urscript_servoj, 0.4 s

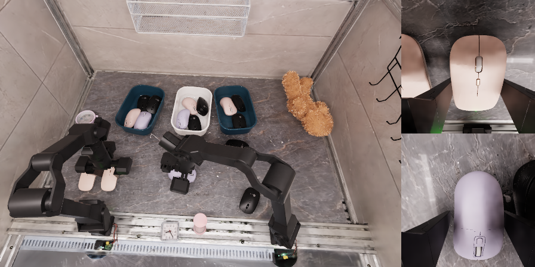R joints 59 113 78 -44 -4 -23, 197 49 21, 3 20 -98, 99 -14 0, 63. L joints 4 83 45 -62 0 4, 173 319 27, -17 -1 -98, 1 -100 1, 51. Camera -111 -24 821, 52 1 -85, 4 -100 2
servoj([1.0329, 1.9773, 1.3656, -0.7671, -0.0781, -0.3964]) # right
rq_move(70) # right
servoj([0.0745, 1.4428, 0.7773, -1.0781, -0.0075, 0.0669]) # left
rq_move(103) # left

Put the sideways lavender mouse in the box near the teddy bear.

servoj([1.0321, 1.9693, 1.3929, -0.8090, -0.0808, -0.4006]) # right
rq_move(136) # right
servoj([0.0754, 1.4501, 0.7644, -1.0575, -0.0078, 0.0702]) # left
rq_move(52) # left
